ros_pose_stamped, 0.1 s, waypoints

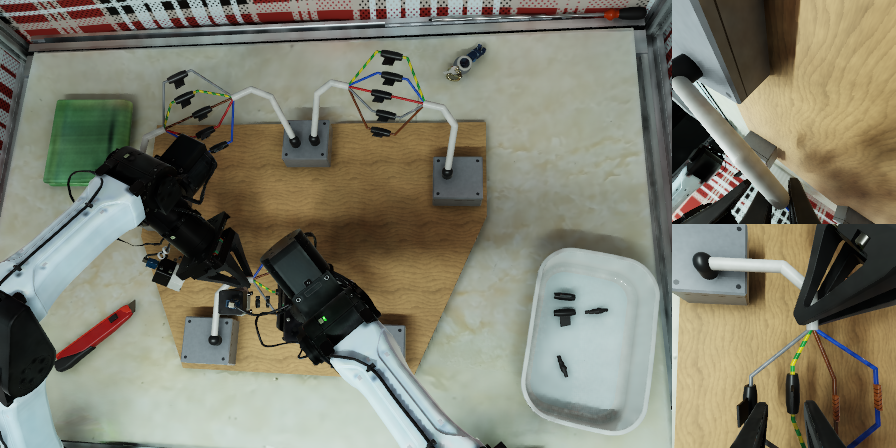R 249 -51 104, 21 49 -85, 98 -6 20, 25. L 283 25 85, -48 -51 -71, 85 -5 -53, 10. Camera 123 -238 942, 26 14 -95, 0 -99 -14
right_pose: {position: {x: 0.2492, y: -0.0511, z: 0.1040}, orientation: {x: -0.682, y: -0.678, z: -0.255, w: 0.103}}
right_gripper: {position: 0.0246}
left_pose: {position: {x: 0.2828, y: 0.0254, z: 0.0848}, orientation: {x: -0.619, y: -0.689, z: 0.377, w: 0.009}}
left_gripper: {position: 0.0099}

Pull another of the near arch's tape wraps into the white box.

right_pose: {position: {x: 0.2575, y: -0.0431, z: 0.0898}, orientation: {x: -0.682, y: -0.674, z: -0.264, w: 0.104}}
right_gripper: {position: 0.0253}
left_pose: {position: {x: 0.2829, y: 0.0255, z: 0.0840}, orientation: {x: -0.616, y: -0.689, z: 0.381, w: 0.010}}
left_gripper: {position: 0.0000}
